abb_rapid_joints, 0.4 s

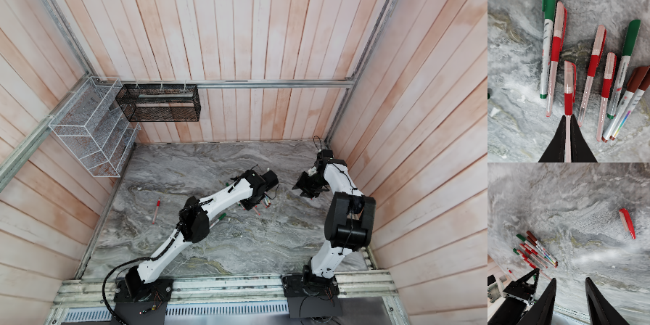R joints -12 100 76 -59 -23 22, 348 -309 101, 19 37 -91, -50 -76 -42, 42. L joints -54 152 146 -80 -14 -91, 333 -95 34, 24 9 -97, 58 -81 7, 8. Camera -122 -56 889, 63 -2 -78, -3 -100 0
T_ROB_R: MoveAbsJ [-12.2,100.0,75.6,-58.5,-23.3,22.0], vmax, fine, tool0;
T_ROB_R: g_MoveTo 41.7;
T_ROB_L: MoveAbsJ [-54.3,152.3,146.2,-80.2,-14.3,-90.9], vmax, fine, tool0;
T_ROB_L: g_MoveTo 7.5;

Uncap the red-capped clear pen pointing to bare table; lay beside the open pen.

T_ROB_R: MoveAbsJ [-12.9,87.0,56.3,-28.8,-33.5,47.1], vmax, fine, tool0;
T_ROB_R: g_MoveTo 41.9;
T_ROB_L: MoveAbsJ [-53.9,139.3,133.3,-75.8,-13.0,-84.1], vmax, fine, tool0;
T_ROB_L: g_MoveTo 0.0;
